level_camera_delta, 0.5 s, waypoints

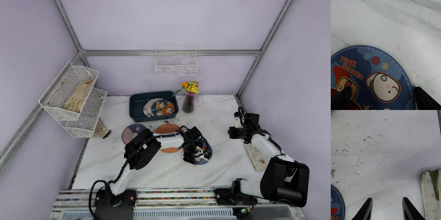R 408 767 461, -1 83 56, 100 0 2, 42. L 195 855 343, 52 84 -14, -51 18 -84, 87. Camera 877, 0 77 64, 100 0 0

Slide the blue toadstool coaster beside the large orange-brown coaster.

R500500500499499501499 L525506565500499504500
